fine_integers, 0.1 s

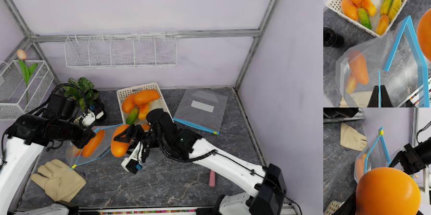R 192 75 294, 8 92 -37, 24 35 91, 63. L 245 197 275, 41 -27 -87, -66 -75 -8, 1. Camera -121 -60 875, 63 -1 -77, -3 -100 -1
19167,7509,29388,-3721,-25175,-17152,6260,24475,19747,27542,27401,-10681,7565,148

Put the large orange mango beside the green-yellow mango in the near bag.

18646,6784,29309,-3806,-25189,-17135,6022,24158,19323,27955,27355,-10599,7646,0
